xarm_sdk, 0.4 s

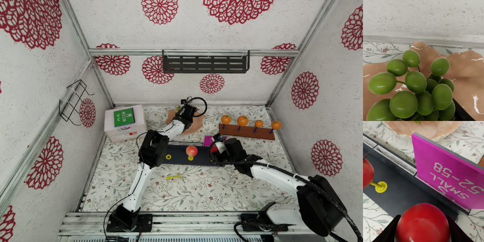R 313 -113 102, 61 37 -70, 52 -85 0, 56. L 599 58 69, 80 8 -59, 9 -100 -1, 59. Camera -115 75 894, 63 -1 -78, 0 -100 0
right.set_servo_cartesian([313.2, -112.6, 101.9, 180.0, -45.3, 31.6])
right.set_gripper_position(513)
left.set_servo_cartesian([599.5, 58.3, 68.9, -179.0, -53.8, 4.2])
left.set_gripper_position(536)

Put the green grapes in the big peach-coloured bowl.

right.set_servo_cartesian([313.4, -112.4, 102.1, 180.0, -45.2, 31.6])
right.set_gripper_position(463)
left.set_servo_cartesian([605.1, 60.6, 60.0, -180.3, -55.1, 5.7])
left.set_gripper_position(849)
